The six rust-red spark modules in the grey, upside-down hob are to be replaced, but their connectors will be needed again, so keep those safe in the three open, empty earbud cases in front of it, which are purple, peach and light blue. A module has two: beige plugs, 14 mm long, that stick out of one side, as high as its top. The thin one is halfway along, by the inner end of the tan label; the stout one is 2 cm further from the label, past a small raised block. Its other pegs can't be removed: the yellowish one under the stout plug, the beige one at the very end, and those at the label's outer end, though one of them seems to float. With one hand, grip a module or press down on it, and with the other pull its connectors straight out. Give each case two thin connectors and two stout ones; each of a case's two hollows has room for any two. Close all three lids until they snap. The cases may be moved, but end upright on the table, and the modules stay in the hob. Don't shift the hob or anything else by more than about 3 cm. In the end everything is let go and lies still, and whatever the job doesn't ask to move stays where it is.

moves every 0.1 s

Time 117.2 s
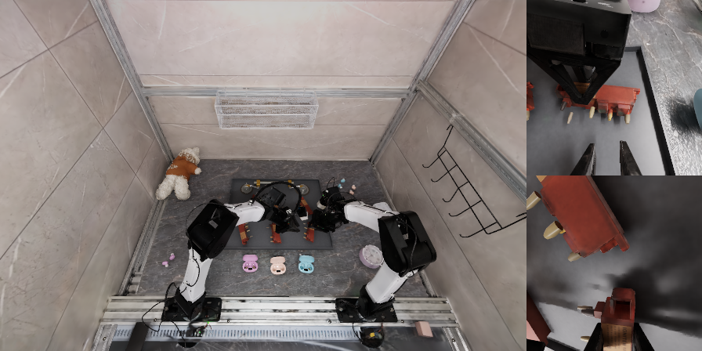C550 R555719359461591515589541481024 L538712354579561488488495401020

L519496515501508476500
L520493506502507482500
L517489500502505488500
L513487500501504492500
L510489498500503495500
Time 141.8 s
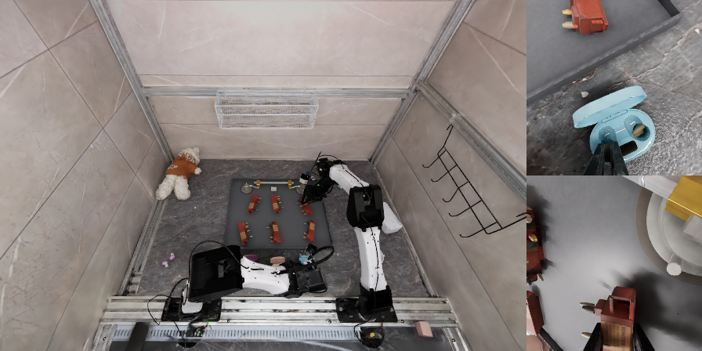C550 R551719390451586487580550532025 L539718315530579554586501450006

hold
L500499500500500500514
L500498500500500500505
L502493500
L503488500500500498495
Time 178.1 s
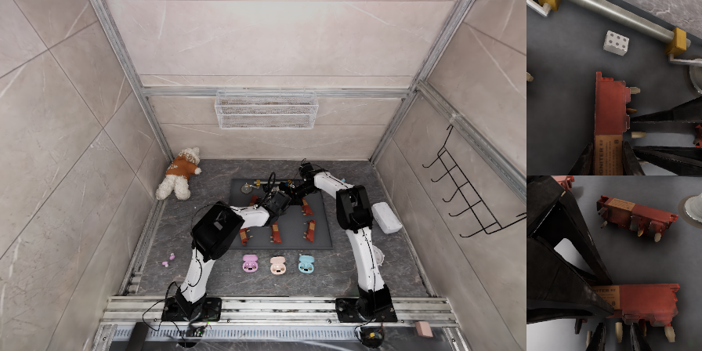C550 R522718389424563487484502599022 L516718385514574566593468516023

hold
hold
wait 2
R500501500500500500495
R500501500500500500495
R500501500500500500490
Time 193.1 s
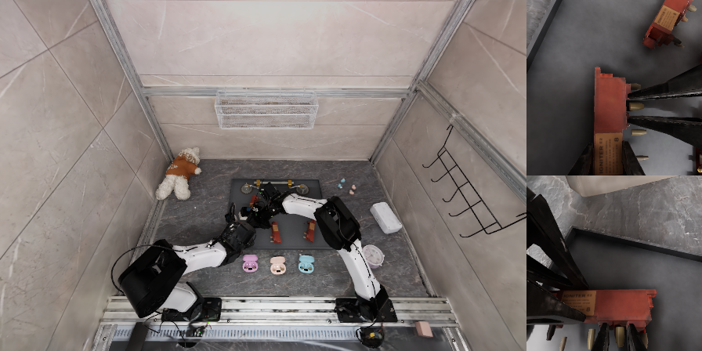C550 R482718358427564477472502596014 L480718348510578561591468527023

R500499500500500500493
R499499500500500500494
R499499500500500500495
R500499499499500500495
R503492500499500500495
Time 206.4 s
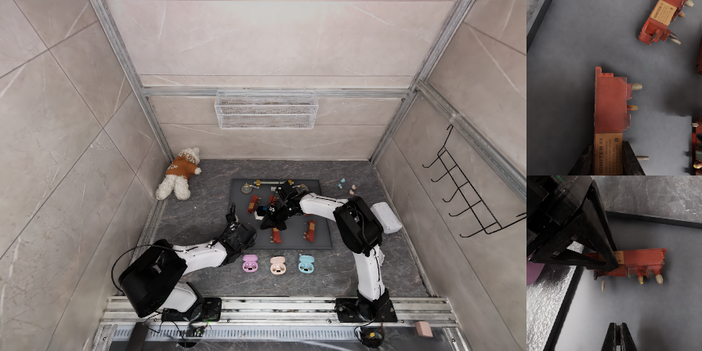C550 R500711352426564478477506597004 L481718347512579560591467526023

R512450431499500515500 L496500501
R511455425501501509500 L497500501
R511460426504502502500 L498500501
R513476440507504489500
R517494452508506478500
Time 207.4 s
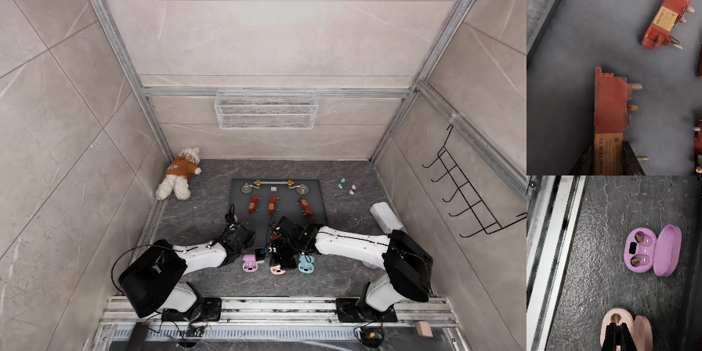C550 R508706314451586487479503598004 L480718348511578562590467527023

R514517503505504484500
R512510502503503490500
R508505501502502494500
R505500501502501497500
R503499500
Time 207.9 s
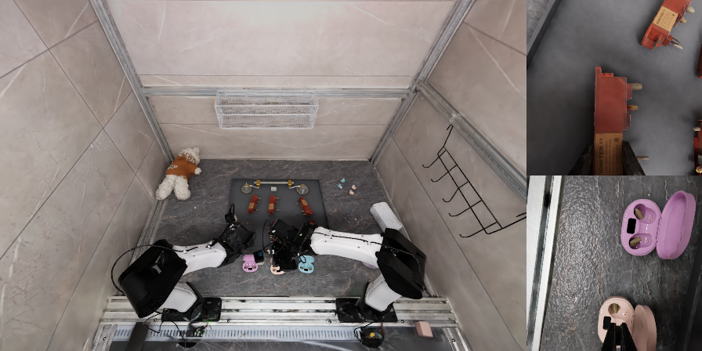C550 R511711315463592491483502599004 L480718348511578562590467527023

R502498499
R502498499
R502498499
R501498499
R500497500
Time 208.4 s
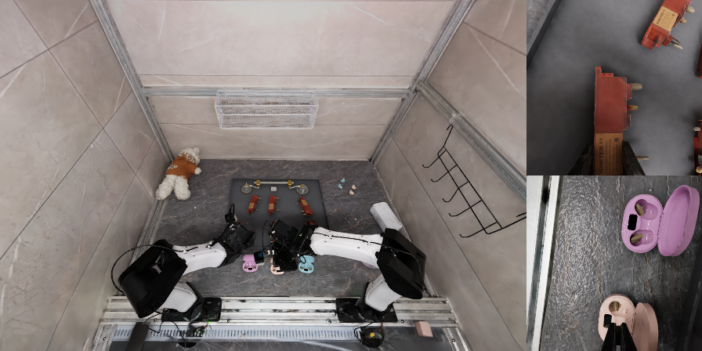C550 R512711314464593492483502599004 L480718348511578562590467527023

R500497500
R500497500
R499497500
R499497500
R499497500
R499497500
R499498500
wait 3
R500505500
R500510500
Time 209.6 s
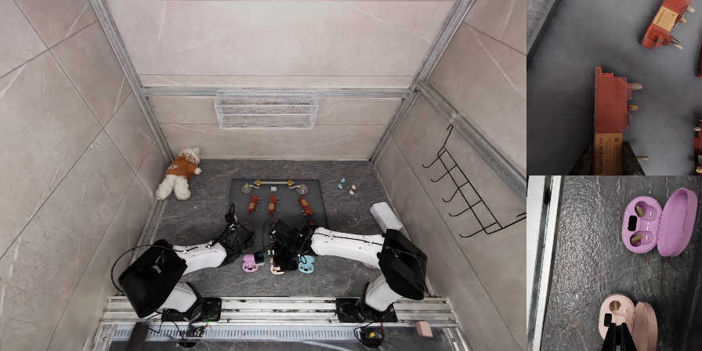C550 R511711314463593493483501599004 L480718348511578562591467527023

R501518500
R502527499
R504530498
R503529498
R502524499
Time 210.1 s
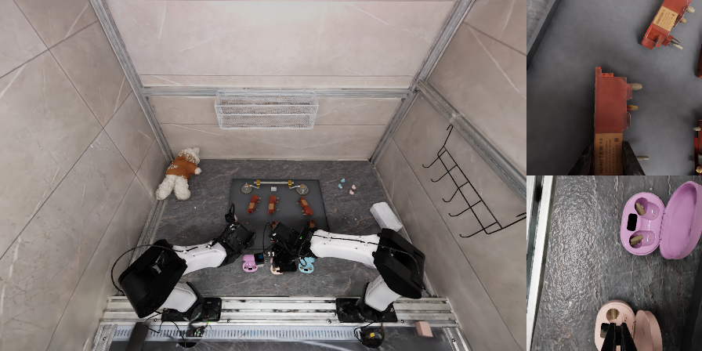C550 R511715315462592494483500599004 L480718348511578562591467526023

R503519498
R504516498498500497500
R505516497498500497500
R506516497498500497500
R506516497498500497500
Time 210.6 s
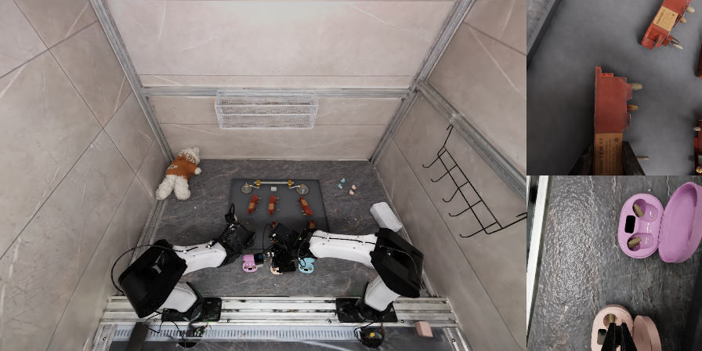C550 R511716315461592494483499599004 L480718348511578562591467526023

R506514497498500497500
R503508498
R501502500
hold
hold
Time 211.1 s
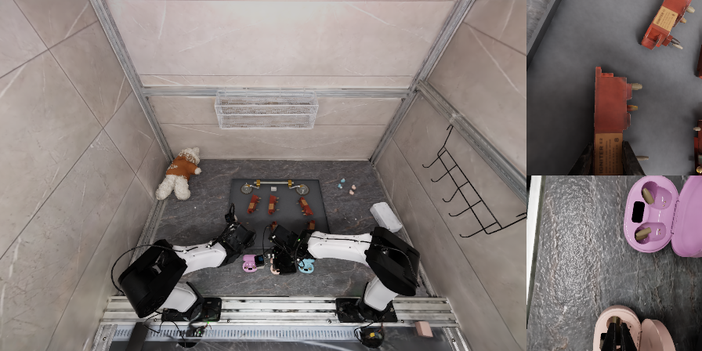C550 R512719314463593493483501599004 L480718348511578562591467526023

hold
hold
R501500500500500500514 L500500499500500500514
R500499500500500500507 L500499500500500500514
R499496500 L502491502501500499510
R498493501 L507479508505500496500
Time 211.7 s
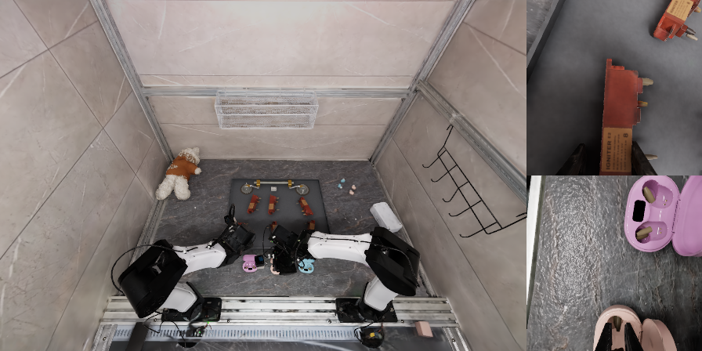C550 R512719314463593493483501599011 L478720346508580559591470527036

R495478503501500503500 L506464510507500494500
R492462505503500504500 L506451512508500494500
R503455503507503504500 L505450511507502496500
R515453501511506503500 L504456508506504499500
R540460499517512499537 L502472497505512505500
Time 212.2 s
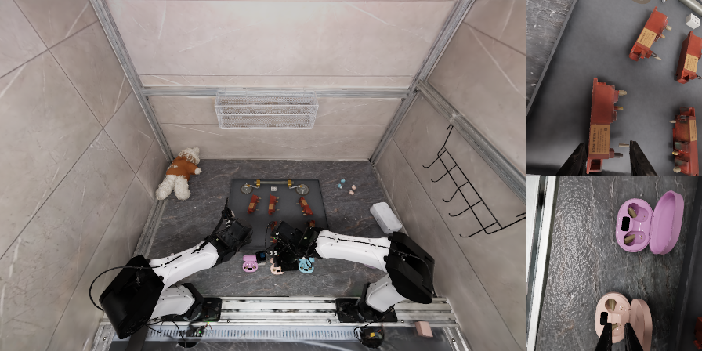C550 R513708315459591500486494599019 L478707346512577563591467523036

R560471497522516495537 L501482489504519511500
R571486498524519493540 L505484484506528515500
R570494503526521493538 L508486480507534519500
R558503508524520494528 L512489476507539521512
R547508510522518495510 L514490476508540521512
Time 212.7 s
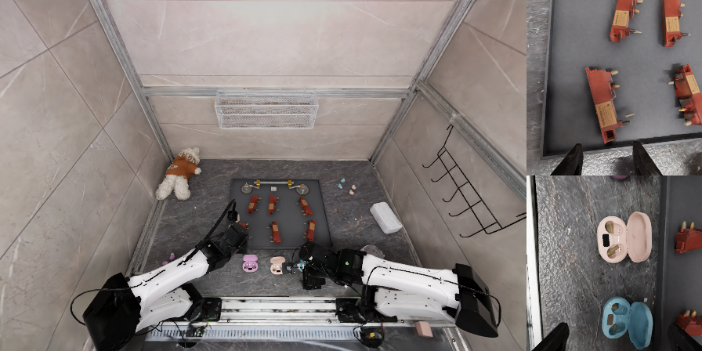C550 R537705311467589531501468595084 L478703339518577561598486489045

R530508512516514497500 L514492476509541521516
R518506511513511499500 L515493476509541522510
R507504511509508501500 L515494476509541521517
R500504509507505503500 L516494476509541521512
R498500508505504504500 L515495476509541520515
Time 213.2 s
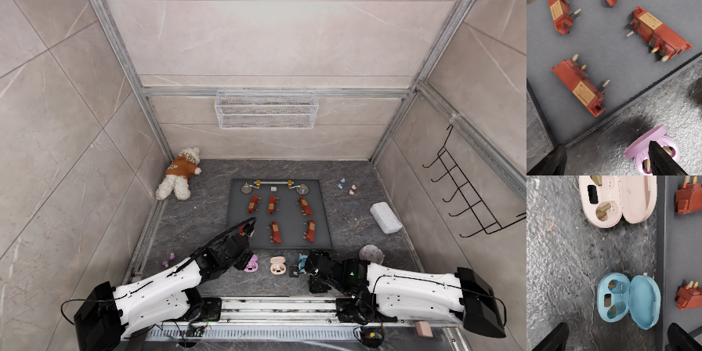C550 R544711312475587541507459591084 L481703328526579555580515442070

R496496507505503504500 L516496476509541520509
R495494507504503503500 L516498477509541520511
R496494506504503503500 L516498477509541520506
R497494505504502502500 L516502479508539518500
R497494505503502502500 L516505481508537516500
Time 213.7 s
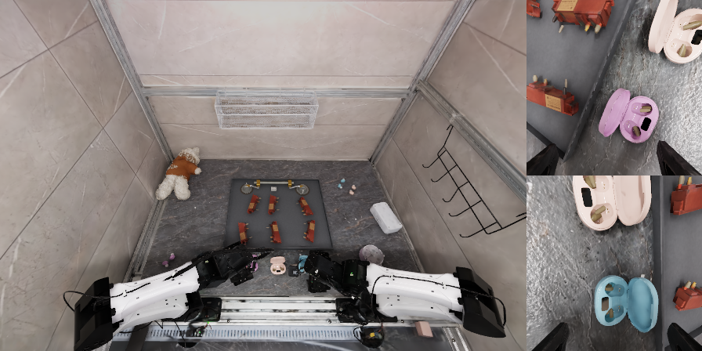C550 R544711313474586543509457590084 L483706318529584547535536414083

R498495504503501502500 L515506486507532513500
R498495503 L513507489506527510500
R498496502 L512505494505520506500
R499497501 L513502497504514502500
R499498500 L514498499504509498500
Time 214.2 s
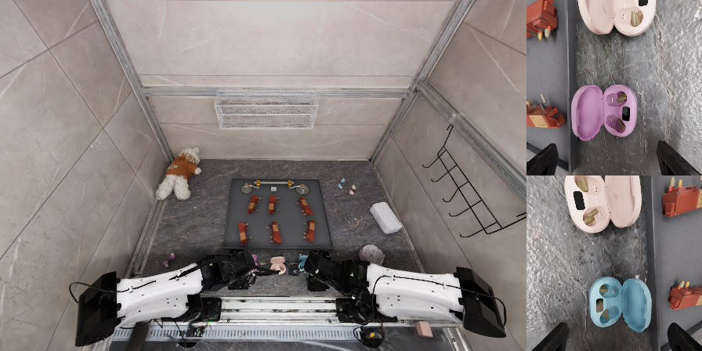C550 R543710314474585546511455589084 L483710314527587542503543410083

L516495501503506496500
L516493502503504494500
L515492503502502494500
L515492502502501494500
L514492502502501494500
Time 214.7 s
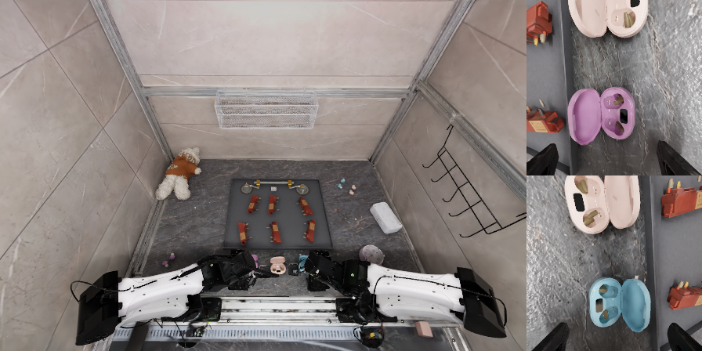C550 R543709314473585546511455589084 L484711314528586542500544410083

L513492502502501494500
L510493503502500495500
L507494502501500497500
L504496501
L502497501
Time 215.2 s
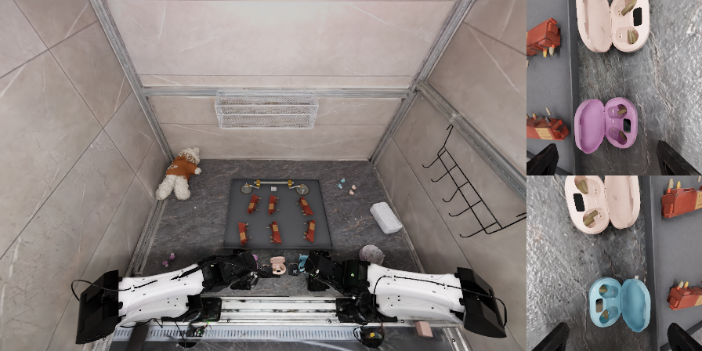C550 R543709314473585546511455589084 L487710315532585543501545411083

L502497501
L501497501
L501498501
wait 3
R500505502500501500500 L499505502
R501509504 L499509504500499500500
R502518508500502500500 L499517507
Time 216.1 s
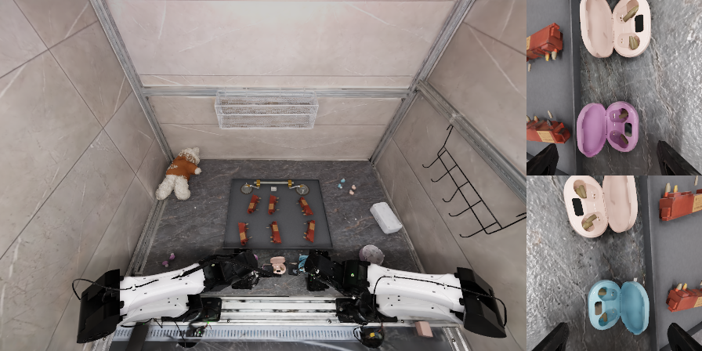C550 R543710314472584546512455589084 L488709315533584543501545411083

R504527511499502498500 L497525510500498500500
R504527510499502498500 L495527509
R501520509 L496522507
R498510505 L500511505
R499506504 L500506503
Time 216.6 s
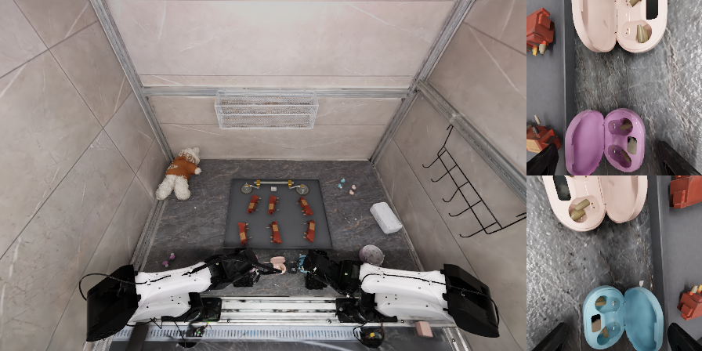C550 R543716317474584547514455588084 L488716318532584543504545411083

R501505502 L497506501
R503506501 L495507500
R504507500499499497500 L493508499
R505508500499499497500 L493508499
R505507500 L494507499
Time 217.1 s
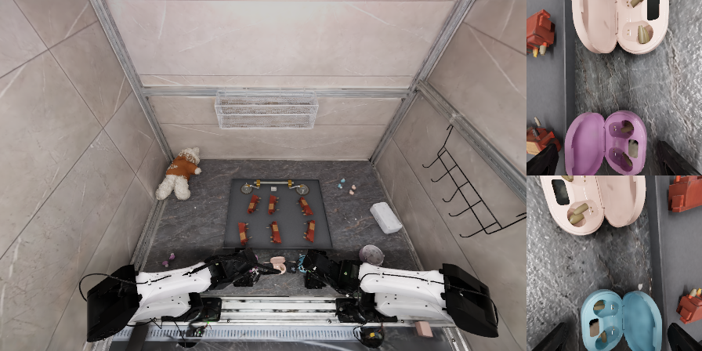C550 R543717317473584547513455588084 L488716318532584544503545411083

R504505499 L496504499
R501501499 L498502500
hold
hold
hold
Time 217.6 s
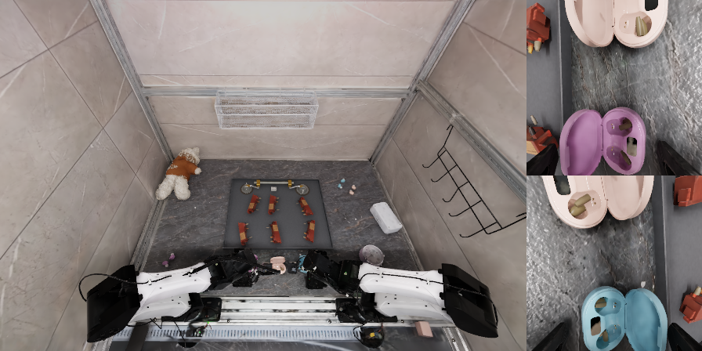C550 R544718317474585546512455589084 L487717318532584543503545411083

hold
R500502501500501500495 L500502500501500500495
R500504503501501500495 L500504501502499500495
R500504500504501500490 L500504498504499500490
R499503497507501499490 L501503496507500501490
R500502495509501499490 L501501494509499500490
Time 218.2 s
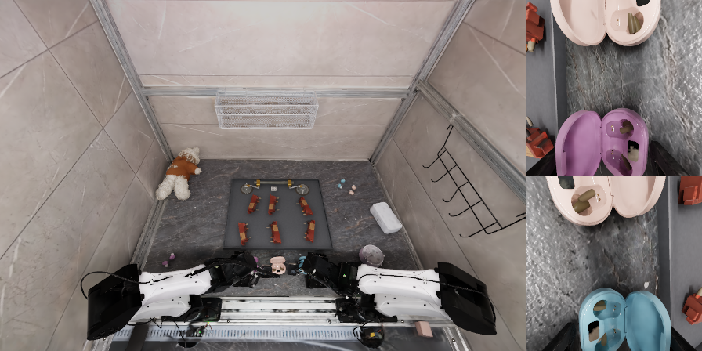C550 R544719316475584548510453587070 L487719317532583545501548412069

R499501494510502500490 L500500494510498500490
R501501496510504500490 L499499495510497500490
R502501496511505500490 L498500495511496500490
R502500498510505500490 L498500495510496499490
R503500498510505500490 L497500497509496499490
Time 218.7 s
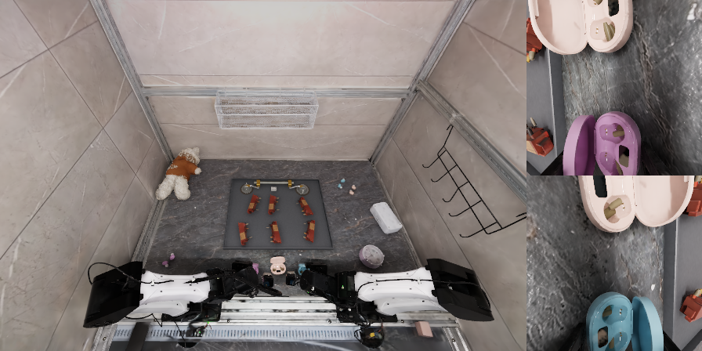C550 R542720313475578557507443582052 L488720313533577554499558418051

R503499501507505501490 L496499500506495500490
R504499502504505501490 L496499502504495500490
R504499503503505501490 L496499503503496500490
R504499503502504501492 L496499503502497500493
R504499503502503500500 L497499502502497500500
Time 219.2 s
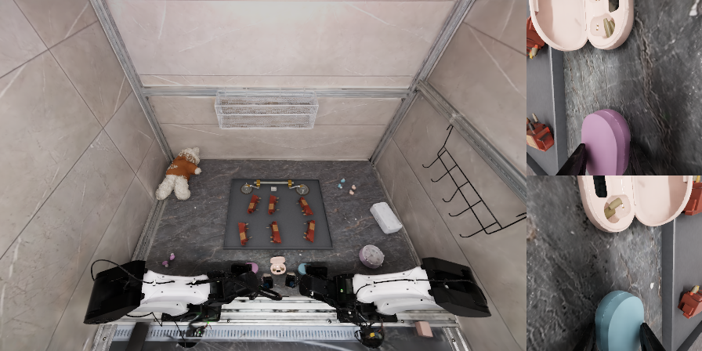C550 R543720313476577560509441580036 L487720313532576557501560420035

R504499502502503501500 L498498502502498500500
R503498502502503501500 L499499501
R502499502
R501498501
hold
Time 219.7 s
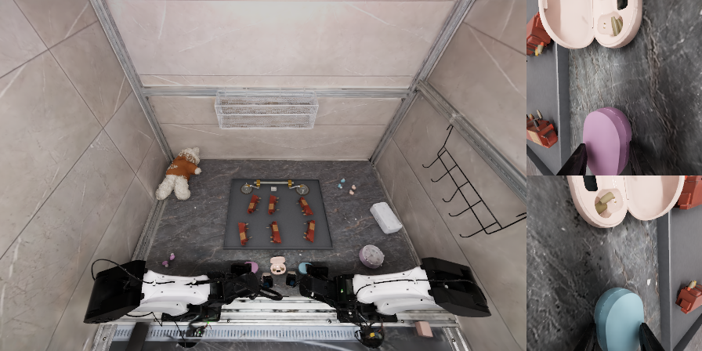C550 R543720313477575562512439578036 L487719314531575559503561421035

hold
hold
hold
R499491498500499500511 L500491498500500501510
R499482497500499500511 L500481496500500500510
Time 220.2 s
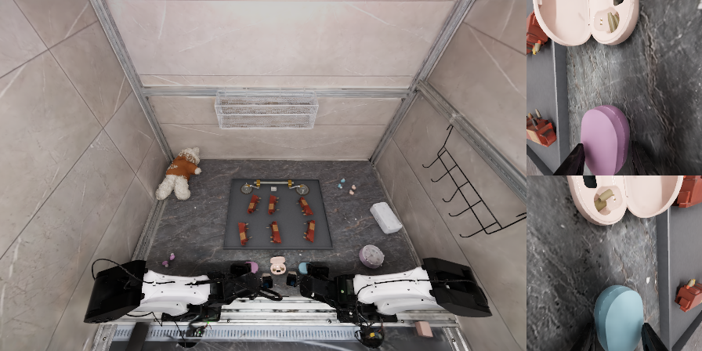C550 R544719313478575562511439578043 L486719313530575559501561421041

R493472494499498500513 L499471497498498499513
R487465494497497500507 L499464499497495497508
R470471495493493500516 L485467506492488497500
R459481496490489499512 L470473512487482498500
R448491497487485498524 L453478518481476496500
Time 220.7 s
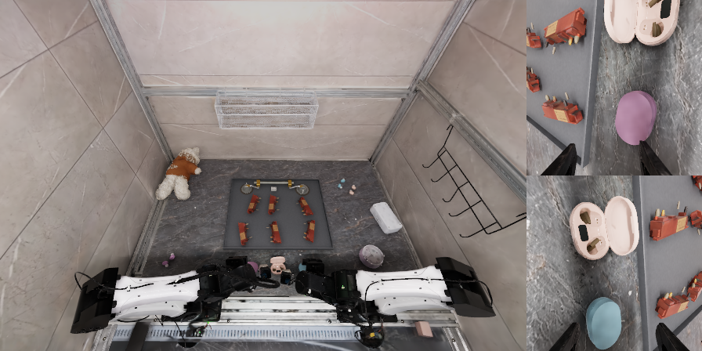C550 R536708312473576559510441581064 L484708315528576559512558419052

R443495499486484498518 L445480518476474494500
R444496499487484500513 L441483513474475490500
R448497498488485502500 L444485506473479487500
R462502497491488503500 L453492497476484483500
R474505497494491502500 L463496492479489481500
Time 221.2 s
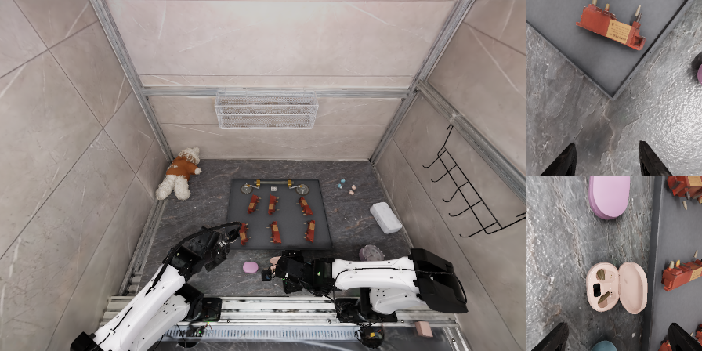C550 R520709312469585543496454588084 L454701326511588545561530427052

R483504498496494502500 L478497489485495480500
R486500499498496503500 L488494490490498481500
R487498501498497503500 L500491493495503484500
R488497501498497503500 L505489496499505487500
R489498501498497502500 L509489499501506490500
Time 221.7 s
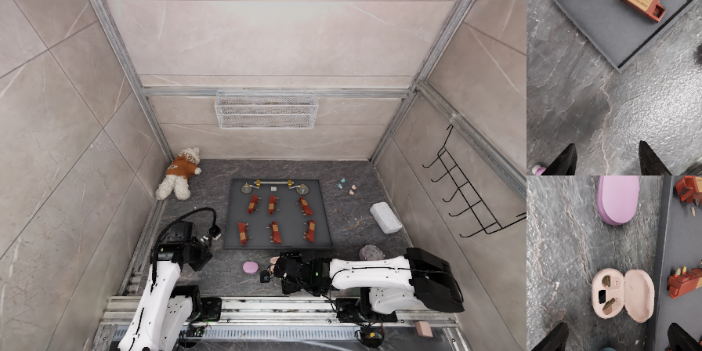C550 R518710312468585541494455589084 L446702323519592535573510433052

R489498501498497502500 L509490501502506493500
R490497501499498502500 L509490502503505494500
R493498501 L508490503503504495500
R497499500 L507490503503503495500
L506490503503503496500
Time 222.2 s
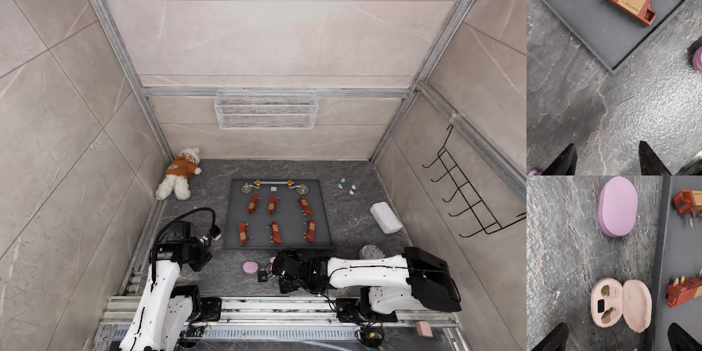C550 R515709312465585539493456589084 L447702323523591534571508430052

L505491503503502496500
L504494502502502497500
L502497500
hold
hold
